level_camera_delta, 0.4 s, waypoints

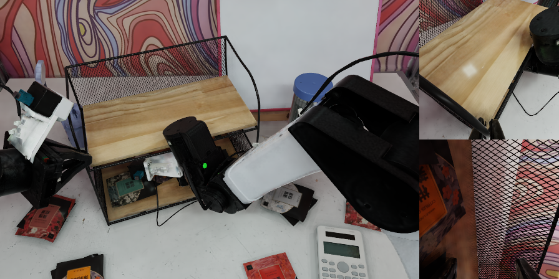R -63 518 496, -28 43 86, -14 -90 40, 52. L -196 384 339, 57 51 64, 75 -1 -66, 4. Camera 572, -1 71 70, 100 2 0

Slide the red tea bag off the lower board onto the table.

R516512450477501492501 L500500500500500500497
